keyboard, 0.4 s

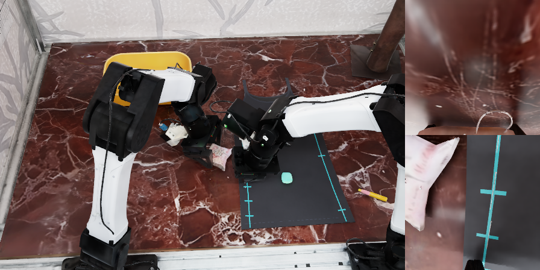R 105 858 530, -18 98 6, 98 18 10, 1. L 26 869 607, 36 92 -13, 35 0 94, 60. Camera 883, 0 79 61, 100 0 0

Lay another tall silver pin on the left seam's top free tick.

R> a1 w1 x1 L> d2 r1 w1 l1 x18
